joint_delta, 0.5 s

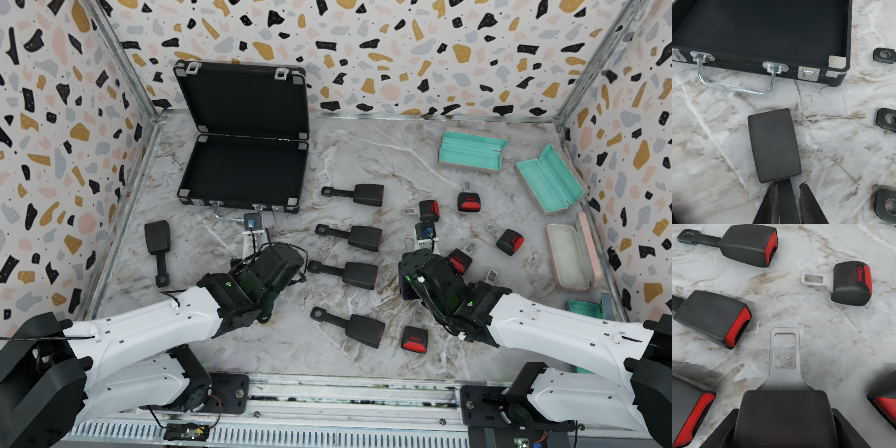R joints 51 74 30 -5 29 29, 258 -118 77, 74 14 -66, 19 -98 1, 51. L joints -45 66 27 -15 -40 -41, 260 196 92, 79 14 -60, 17 -98 0, 13. Camera -94 32 823, 51 2 -86, 5 -100 0

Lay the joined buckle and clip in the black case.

R500500500500501500459 L519588533483487424563
